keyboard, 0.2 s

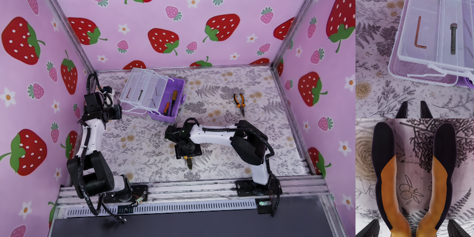R 27 953 334, 2 100 -1, 99 -1 16, 74. L -309 818 524, 17 71 68, 98 -16 -8, 14. Camera 971, -2 87 49, 100 3 0

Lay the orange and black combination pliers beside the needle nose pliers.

L> a1 x1
